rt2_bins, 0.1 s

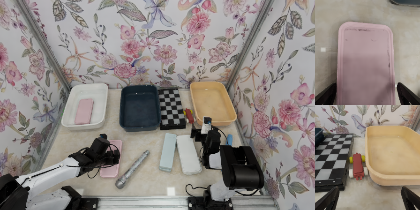R 372 -314 99, 96 -1 -28, 0 -100 1, 94. L 225 181 38, 48 -17 -86, 0 -98 20, 92. Camera -138 -58 888, 64 -1 -77, -1 -100 1

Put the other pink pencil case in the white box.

0 128 128 128 128 128 128 0 128 127 128 131 127 129 0
